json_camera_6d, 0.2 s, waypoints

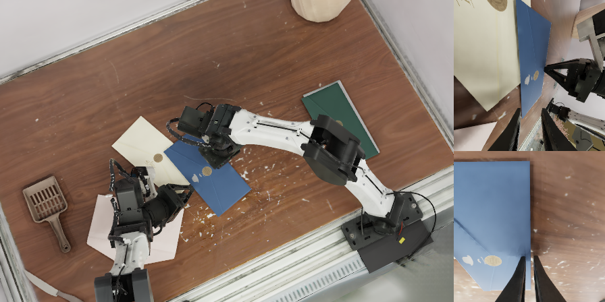R -10 12 1437, 1 28 96, 77 -62 17, 13. L -99 104 1380, 63 -33 70, 44 -59 -68, 32. Camera 1398, 0 -29 -96
{"right": {"position": [-0.010, 0.012, 1.437], "rotation": [-0.643, -0.735, 0.218, 0.766, -0.619, 0.174], "gripper": 0.013}, "left": {"position": [-0.099, 0.104, 1.380], "rotation": [-0.635, -0.738, 0.228, 0.442, -0.589, -0.677], "gripper": 0.032}}

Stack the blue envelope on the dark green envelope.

{"right": {"position": [-0.009, 0.013, 1.447], "rotation": [-0.643, -0.734, 0.216, 0.766, -0.618, 0.179], "gripper": 0.013}, "left": {"position": [-0.096, 0.100, 1.389], "rotation": [-0.641, -0.734, 0.225, 0.442, -0.593, -0.673], "gripper": 0.033}}
